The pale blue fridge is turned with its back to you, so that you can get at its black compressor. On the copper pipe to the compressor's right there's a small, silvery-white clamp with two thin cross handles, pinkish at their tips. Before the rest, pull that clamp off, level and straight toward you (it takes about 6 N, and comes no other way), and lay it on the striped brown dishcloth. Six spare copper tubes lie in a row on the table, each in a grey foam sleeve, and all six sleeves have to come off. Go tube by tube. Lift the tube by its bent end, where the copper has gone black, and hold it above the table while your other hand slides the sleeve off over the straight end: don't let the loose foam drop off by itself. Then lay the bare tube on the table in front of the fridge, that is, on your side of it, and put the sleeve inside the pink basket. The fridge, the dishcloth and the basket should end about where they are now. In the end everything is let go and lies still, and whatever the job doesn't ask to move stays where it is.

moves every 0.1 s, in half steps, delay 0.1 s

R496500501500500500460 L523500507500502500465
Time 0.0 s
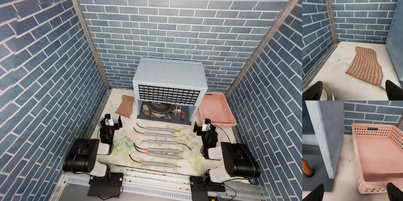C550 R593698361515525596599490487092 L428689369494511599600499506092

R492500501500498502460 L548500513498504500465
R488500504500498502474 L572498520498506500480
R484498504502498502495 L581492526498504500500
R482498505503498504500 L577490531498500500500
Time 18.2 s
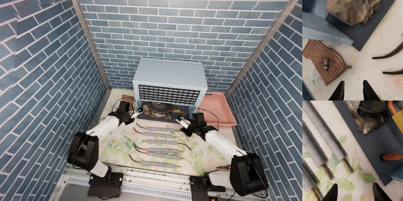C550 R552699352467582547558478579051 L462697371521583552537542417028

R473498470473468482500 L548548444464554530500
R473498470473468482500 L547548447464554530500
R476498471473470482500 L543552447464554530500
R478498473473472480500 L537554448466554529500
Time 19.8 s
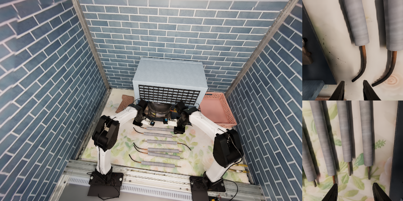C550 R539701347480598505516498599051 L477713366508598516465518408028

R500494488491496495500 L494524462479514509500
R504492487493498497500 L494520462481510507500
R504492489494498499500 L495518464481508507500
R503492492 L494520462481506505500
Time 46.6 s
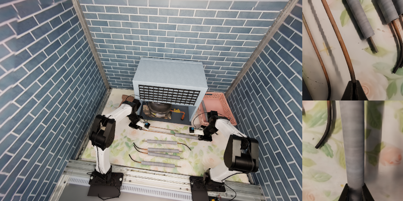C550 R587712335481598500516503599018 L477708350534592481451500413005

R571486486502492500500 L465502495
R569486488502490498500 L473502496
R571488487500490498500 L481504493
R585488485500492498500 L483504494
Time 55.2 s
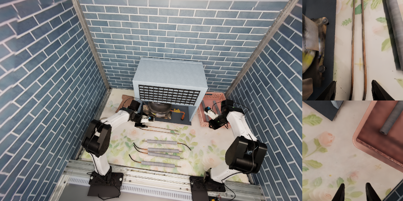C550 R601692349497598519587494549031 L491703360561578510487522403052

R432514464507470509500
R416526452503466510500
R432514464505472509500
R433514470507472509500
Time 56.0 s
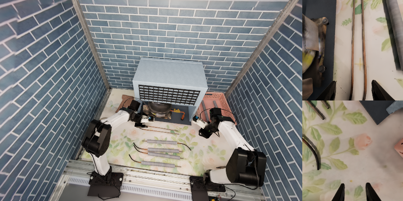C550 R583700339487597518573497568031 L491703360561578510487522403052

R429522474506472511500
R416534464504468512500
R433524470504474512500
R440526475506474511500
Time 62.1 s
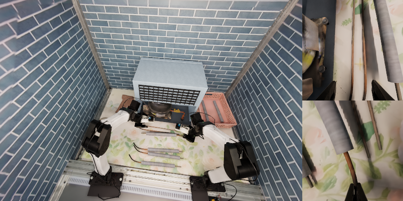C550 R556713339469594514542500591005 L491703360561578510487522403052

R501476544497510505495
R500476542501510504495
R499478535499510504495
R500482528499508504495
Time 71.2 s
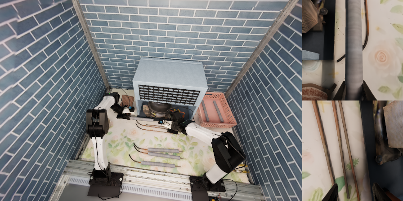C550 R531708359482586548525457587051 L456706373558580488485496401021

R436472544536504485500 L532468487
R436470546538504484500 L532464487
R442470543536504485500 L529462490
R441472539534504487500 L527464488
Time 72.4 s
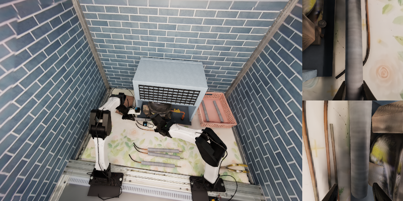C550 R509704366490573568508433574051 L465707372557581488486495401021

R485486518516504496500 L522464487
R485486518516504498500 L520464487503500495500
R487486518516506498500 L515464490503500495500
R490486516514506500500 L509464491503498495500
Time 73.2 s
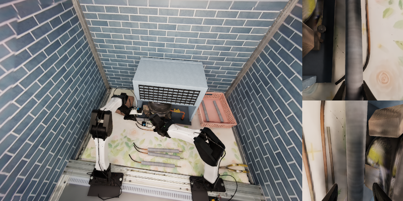C550 R507703367492570571507429571051 L468707371557581489486496401021

R496490511508504501500 L504468489
R497490507 L502478490
R501496504 L502494490
L503504492493500497500
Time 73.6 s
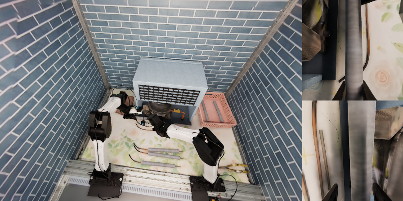C550 R506701369493567574508426567051 L469702371558581491486499401021

R502504498 L501506496
R502506498 L502506498
R502506498 L500506500
R502504498 L498506502
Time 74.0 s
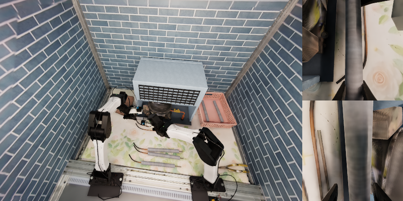C550 R506701369493567574508426567051 L469702370559580490486497401021

R502504498 L498508502
R502504498 L498506502
R502504498 L498506502
R502504498 L498506502
R502504498 L498506502
R502504498 L498506502
R502504498 L500506502
hold
R502504498
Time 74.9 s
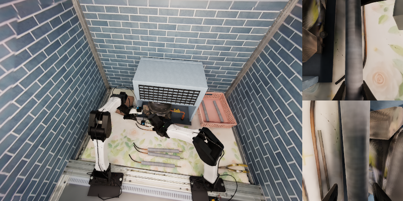C550 R506702369493567574508426567051 L469703370559580489486496401021

hold
hold
R502502498498500500462
R502500498500500500462
R500500498500500500478
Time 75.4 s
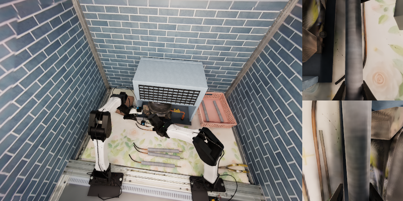C550 R506702368493567574508427568028 L469703370559580489486496401021

R500500498500500500493
R502500500500500500493
R502500500500500500494
R502500500500500500504 L498498502502500500521
L500498502502500500521
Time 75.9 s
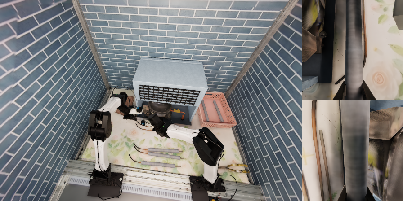C550 R506702368493567574508427568020 L469703370559580489486496401023

L500498502502500500514
hold
hold
hold
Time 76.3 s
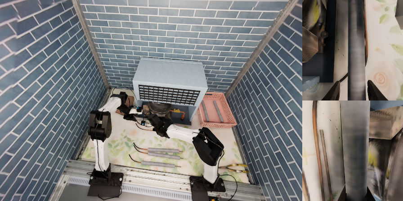C550 R506702368493568573507427568020 L469703370559580490486497401040

R526496496 L483486494
R554494494 L466476489
R577480491 L467472483
R583450502507500505500 L468470478
R576432507511498508500 L478468475
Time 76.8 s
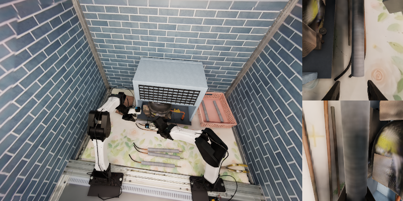C550 R518706364496572570506430572020 L465702369559580489488495401040

R546440507511496508500 L488470475
R546452495509494505500 L490472473
R553460486507494503500 L490478473
R571460477506494501500 L489480469
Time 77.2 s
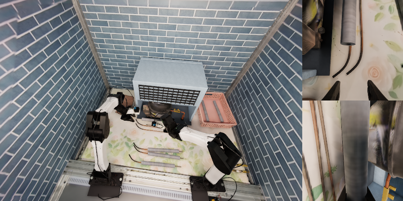C550 R527701364495570571508429570020 L465701367559580489487496401040

R555458486508496503500 L490480475
R552458484508494503500 L493478479
R555464478506494501500 L493480479
R570468469504494499500 L494482475
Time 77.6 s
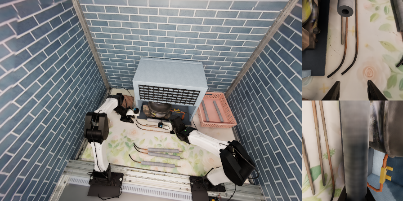C550 R538697359493569572509429569020 L464700364559580487487494401040

R553468478504496499500 L495482481506502501500
R553470476504494499500 L495482482506504501500
R556476471502494500500 L497482480508504503500
R573480461 L498486474507506505500
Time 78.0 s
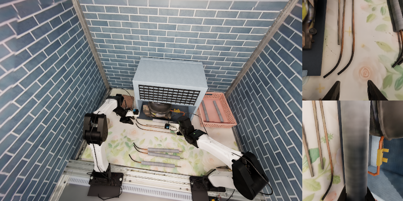C550 R547693356494568573510427568020 L464700362559580487487494401040

R554478472502494498500 L499486478507506505500
R550476470498500502500 L497486478509506505500
R556482467493508505500 L500490472507508507500
R563486462489514508500 L499492468507508507500
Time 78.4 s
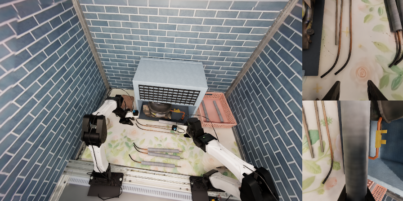C550 R559690351495568573514428568020 L464699358559580487486494401040

R569484458488520512500 L502490469509510509500
R570488453484524516500 L501492467509510509500
R562490456484524516500 L500492472509508509500
R562484456485526518500 L500494470509510509500
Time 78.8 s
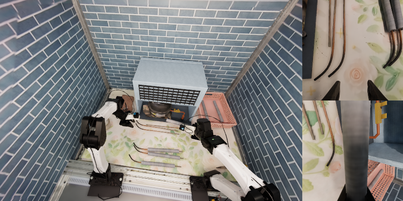C550 R572688345501572569527433569020 L465699354557581486484495401040

R563478458487526520500 L500494470510510511500
R560470465490526518500 L500494470508508511500
R560466467491526520500 L500496470510508511481
R562468467491526520500 L499496468507508509481
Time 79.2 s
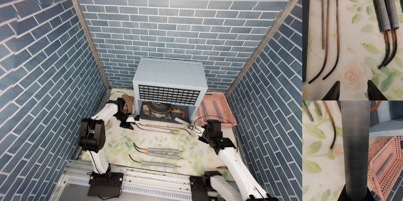C550 R583687339506577563543441568020 L466699350555582486481496402033

R558470469491524520500 L498498470507508509489
R558472471491522520500 L500498472507508509500
R559472473491522520500 L502500469508508511500
R554474480490518518500 L502500471507506509500
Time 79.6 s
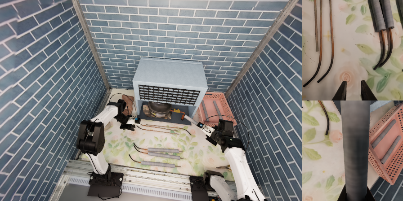C550 R596684334510582557561450561020 L467700346553583484478496403022

R556478486490518518500 L504502471507506509500
R559478491488518518500 L502504473507506509500
R558478495490518516500 L502506475507506509500
R560480511490518516500 L502506475508504511500
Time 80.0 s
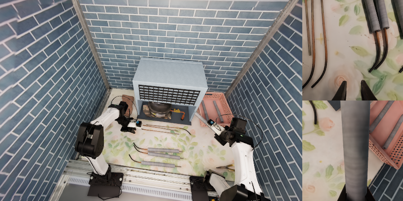C550 R608683333512586549574460553020 L469701341551585483474496403022

R562484521490520518500 L502506475508504511500
R556486526492518515500 L501506478507504509500
R549490541492522517500 L501506478507504509500
R540492555492526517500 L500508476507504509500
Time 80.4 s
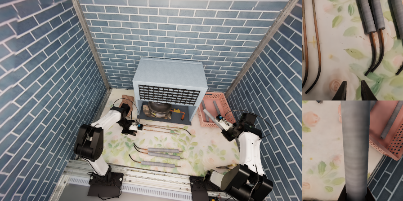C550 R618683337510590542583469547020 L470703338548586483472497404022

R535492558492526517500 L500508476507504509500
R526498565490530516500 L502508475507504509500
R516500568488534516500 L503508477508504511500
R510500565490532514500 L501508480507504509500
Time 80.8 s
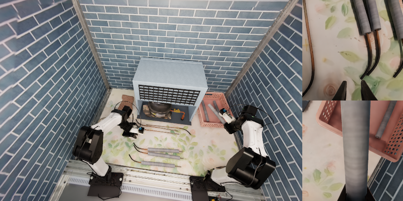C550 R623683346508593537590477538020 L471704334546587482470496405022

R508506568488534516500 L501510478507504509500
R508510568486538516500 L501512478507504509500
R505508558488532514500 L501510480507504509500
R501516559486532514500 L501510480509504509500
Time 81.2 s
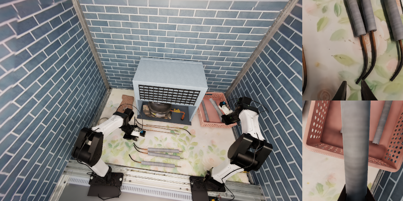C550 R625685359507595531596485525020 L473706330543588481467496406022

R500522557484534516500 L501514480510504511500
R501516546488528514500 L500510484509504509500
R499528547486530514500 L500514484507504509500
R497536545482532517500 L500520484507504509500
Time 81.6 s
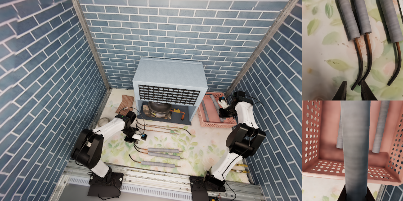C550 R626689369504597525599493511020 L474709327541589481465496406022

R498526539486526512500 L498516486507502509500
R495542537489520510500 L498516488509504509500
R494552529489514508500 L497516494509502507500
R498554543493512505500 L497518492509504507500
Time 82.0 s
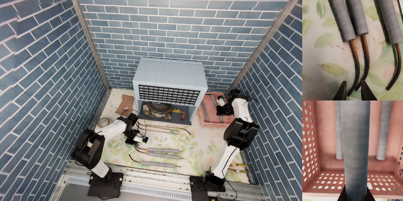C550 R626697377500598519600500498020 L475712324538591480463496407022

R501566546496506503500 L495520493509504509500
R500574538 L495522497509504509500
R501570532 L495522497509504509500
R502562528 L494520499507502507500
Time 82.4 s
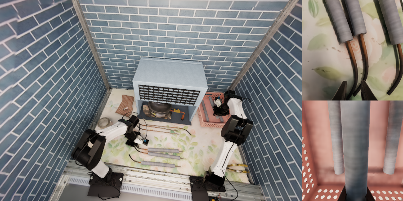C550 R627707383499599517600501496020 L476715322536592481461497408022

R501560520 L494518499505502507500
R500554514 L492516501505502507500
R499548510 L492518499503502508500
R497542508 L492518497503502508500
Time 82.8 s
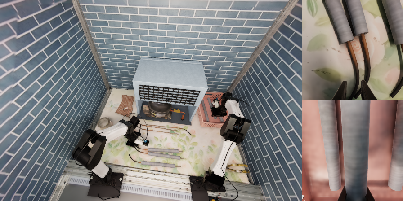C550 R627714385500598517600501495020 L476716323535592483460498408022

R497536507 L491518495501502508500
R497534505 L491516495501502508500
R497534505 L491516495501502508500
R496534503 L489516496501502508500
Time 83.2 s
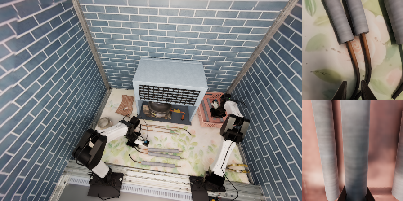C550 R627717386500598518600501495020 L476717323535592483460498408022

R496536501 L489516496503502508500
R496530501 L489516496501502508500
R496524501 L491514495501502508500
R496518501 L492512497501502508500
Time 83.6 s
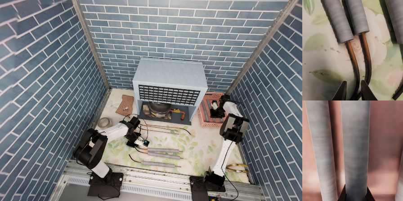C550 R627720386500598518600501495020 L476718322534592483460498408022

R494516499 L492510497503502506500
R494514499 L492510497503502506500
R493514497 L492508497
R495514497 L493504497
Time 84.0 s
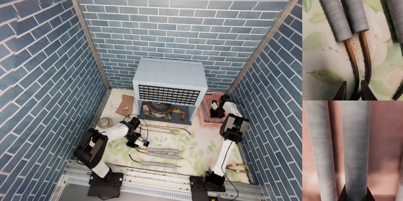C550 R627720386500598518600501495020 L475719322533593483459498409022

R497510496
R499506496
hold
hold
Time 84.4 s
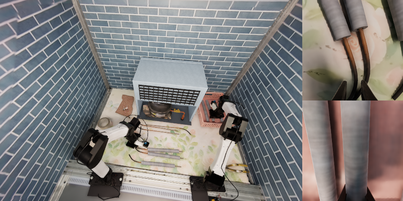C550 R627722386500599517600501496020 L474719322531593483459497409022

hold
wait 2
R500498500500500500514 L504508501
R500498502500500500512 L506518501500504500500
R500496500500500500509 L506522501
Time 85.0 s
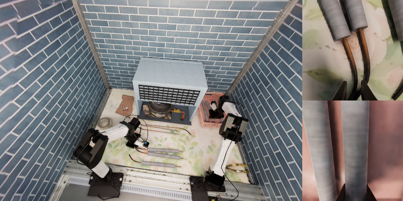C550 R627722386500599517600501496031 L475720322532593484459498409022

R500494500 L504526499
R500470498 L500524500
R499444496 L500522500
R494418489 L500518502
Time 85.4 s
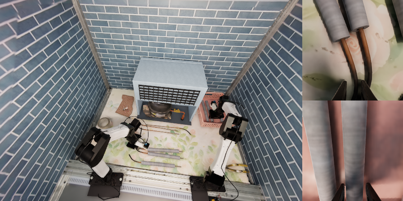C550 R626722385499599515600502496031 L475723322531593483458498409022

R494394485504496497500 L500516502
R489380477504496497500 L500516502
R483370468506482497500 L500516500
R478368461510468497500 L500514500
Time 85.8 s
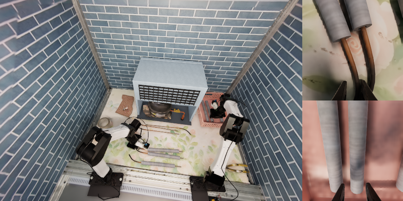C550 R625714382498599513600502496031 L475724322532593484458498409022

R480394462508466497500 L498514498
R472412450506460499500 L498514498498502500479
R467430438502456502500 L497514496498502500479
R467446442501462504500 L495514493496500503493
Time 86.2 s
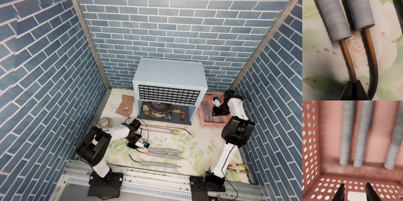C550 R622700376498599514599500513031 L476724323533593485458500409005

R465440440505458503500 L495514493494500503500
R462436437507456503500 L495514493494500503500
R467446442507462503500 L495514493494500503500
R465444440508460503520 L495514493
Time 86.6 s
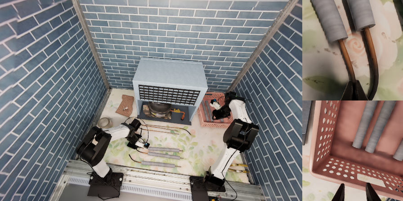C550 R616695366494599512595502531031 L476724323533593485458500409005

R460448437508456503520 L495514493
R465458442507462503511 L495514493
R459458441507460503500 L495510493494500503496
R451462441507456503500 L495506493
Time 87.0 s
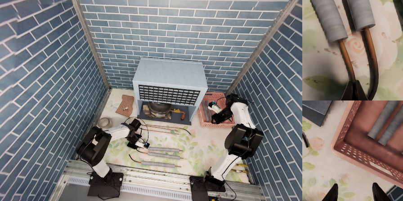C550 R612691359492599512589502546051 L476724323533593485458500409005

R454470446505462503500 L495504493
R443472446507460503500 L497490494494500503496
R432478447507456503500 L499474496494500503496
R439482454507460503500 L499472496
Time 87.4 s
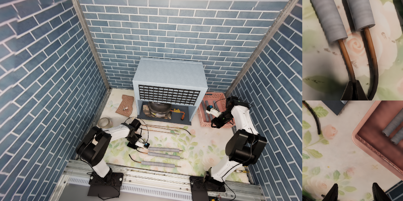C550 R606689350489599510580503560051 L476724323532593484458500409005

R434486463507458503500 L518454513
R430494466507458503500 L537438531
R437500469505464505500 L540440537
R433502471507462505500 L547452542
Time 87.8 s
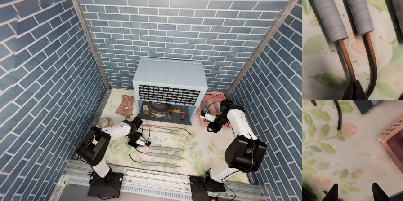C550 R594691343487599506564504576051 L480717327532594485456501410005

R432504476509460505500 L548468537494498501496
R440502479509464505500 L543476532492500501496
R430504480509460505500 L553474541
R429506482509460505500 L555470544495500497496
